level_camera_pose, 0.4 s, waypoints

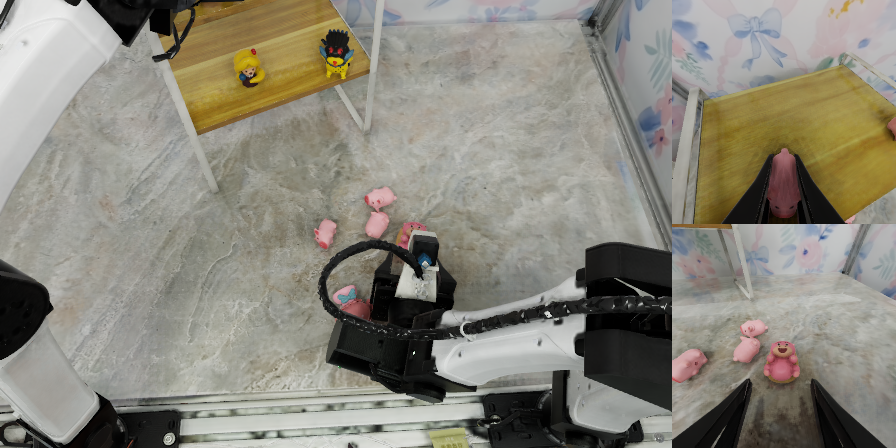R 110 657 264, 13 38 91, 99 0 -14, 61. L -146 346 501, -6 53 85, 100 2 6, 24. Camera 701, 0 89 45, 100 0 0
R528664316513538591599500486061 L464587375494553585600502506024

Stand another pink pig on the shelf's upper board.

R528664316513539591599499486061 L465587379496550586600500504020
